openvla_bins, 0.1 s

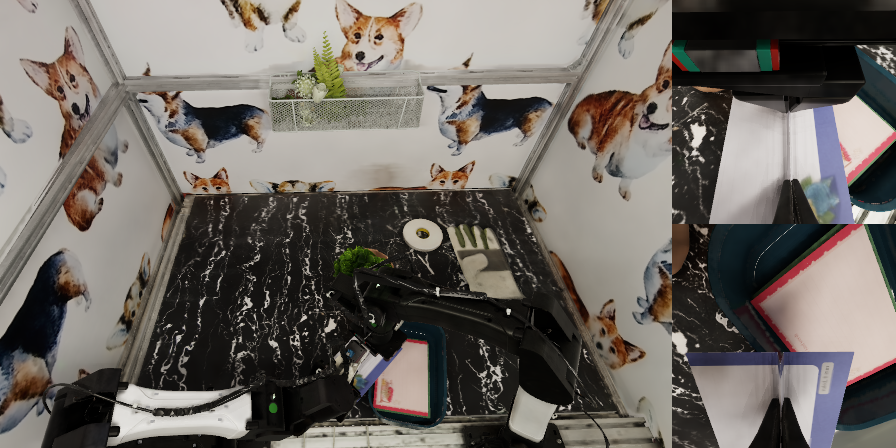R 87 271 790, 3 64 77, 72 52 -46, 2. L 33 314 754, 55 -3 84, 72 53 -45, 2. Camera 894, -1 -64 -77

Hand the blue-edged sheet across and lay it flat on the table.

129 128 128 128 128 128 0 128 128 128 129 127 127 0
